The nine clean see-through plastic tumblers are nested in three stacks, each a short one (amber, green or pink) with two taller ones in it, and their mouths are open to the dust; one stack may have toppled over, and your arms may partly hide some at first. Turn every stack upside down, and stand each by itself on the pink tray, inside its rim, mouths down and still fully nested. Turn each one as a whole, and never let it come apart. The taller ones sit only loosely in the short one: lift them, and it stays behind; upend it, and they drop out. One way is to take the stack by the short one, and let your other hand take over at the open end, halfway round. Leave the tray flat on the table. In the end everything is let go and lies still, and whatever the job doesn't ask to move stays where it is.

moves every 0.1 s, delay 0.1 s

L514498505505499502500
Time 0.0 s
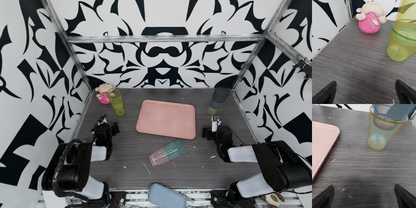C552 R589692356507550586599485500090 L424687358468542585594502534090

L528495511510497504500
L527494511511497504500
L524486513516494504500
L521477517521490504500
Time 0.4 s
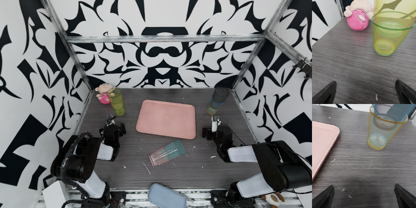C552 R589692356507550586599485500090 L434691359470540586595505531090

L525475520523490505500
L528473523524491504500
L519470522524490503500
L513472518521490502500
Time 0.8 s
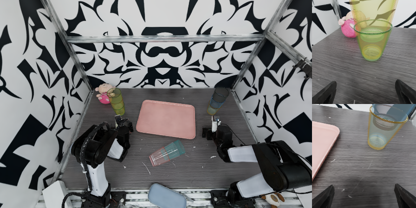C552 R589692356507550586599485500090 L444691364465527590594506535090

L510476514517491502500
L507479510514493502500
L501484510510494502500
L496488510507496501500
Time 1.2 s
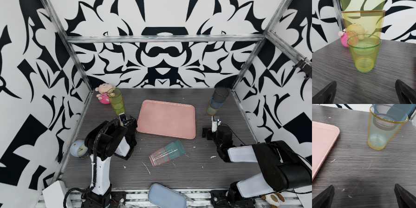C552 R589692356507550586599485500090 L448687368460513591592502540090

L494491511505497501500
L495493511504498501500
L493495511503498501500
L493496512503498501500
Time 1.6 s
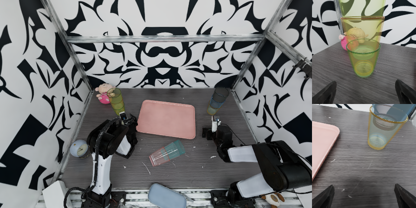C552 R589692356507550586599485500090 L448686371458510590591501542090

L495495510
L497495508
L498495506
L498495505
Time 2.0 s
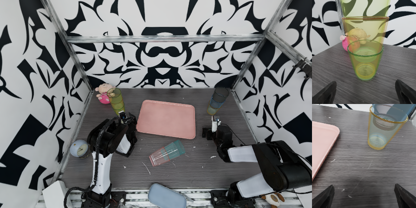C552 R589692356507550586599485500090 L447686372457510590590501543090

L498495505
L498496505
L499496504
L500498502
L500498501
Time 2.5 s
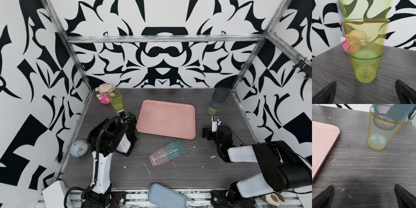C552 R589692356507550586599485500090 L446685373456508590590501544090

hold
hold
hold
L495501511
L490502521501500501500
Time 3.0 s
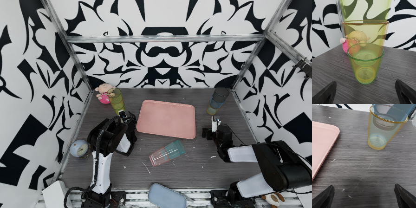C552 R589692356507550586599485500090 L446685374457507590590501544090

L487503529
L488505527500501502500
L494505518500502502500
L497505515499502502500
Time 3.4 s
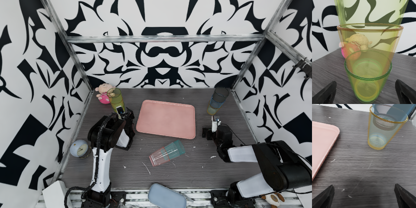C552 R589692356507550586599485500090 L441684382455504589589499545090

L498505513499502502500
L497502513
L496501511500501501500
L497503509
